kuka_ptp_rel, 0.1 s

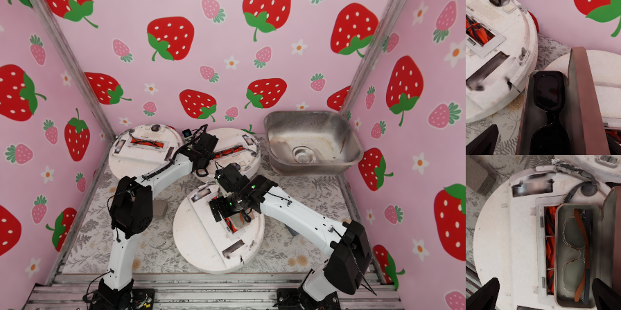R joints 49 89 79 -54 2 20, 250 -32 181, 31 32 -90, 49 -86 -14, 95. L joints -32 126 108 -35 -37 -48, 521 107 138, 71 27 -65, 44 -89 11, 95. Camera -132 -45 908, 65 -1 -76, -1 -100 1

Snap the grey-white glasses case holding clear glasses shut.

R: PTP_REL {A1 -0.62, A2 -0.29, A3 0.11, A4 -0.23, A5 -0.32, A6 -0.36}
R: GRIP(95.9)
L: PTP_REL {A1 0.04, A2 0.13, A3 0.32, A4 -0.32, A5 0.12, A6 -0.17}
L: GRIP(95.9)
